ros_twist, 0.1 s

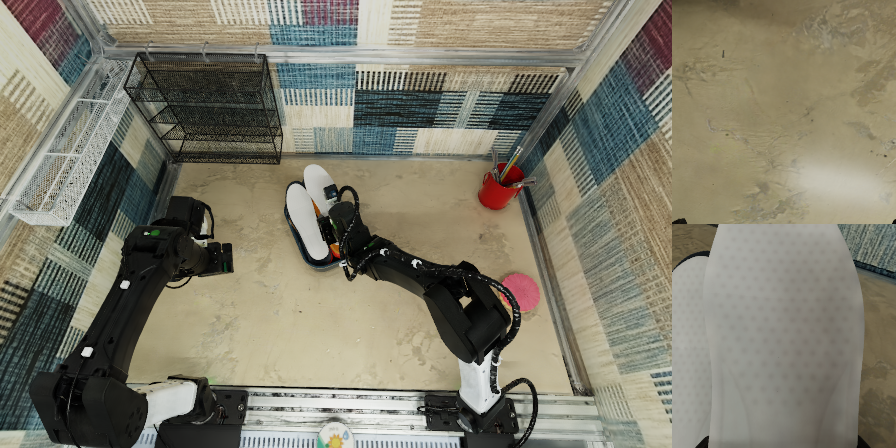R 461 19 117, 79 32 -52, 41 -91 5, 59. L 280 299 172, 23 6 -97, 19 -98 -1, 90. Camera -19 -8 910, 49 2 -87, 2 -100 -1

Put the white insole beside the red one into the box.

right_twist: {linear: {x: 0.007, y: 0.003, z: 0.020}, angular: {x: 0.02, y: -0.02, z: -0.02}}
right_gripper: {position: 0.053}
left_twist: {linear: {x: 0.000, y: 0.000, z: 0.000}, angular: {x: 0.00, y: 0.00, z: 0.00}}
left_gripper: {position: 0.090}
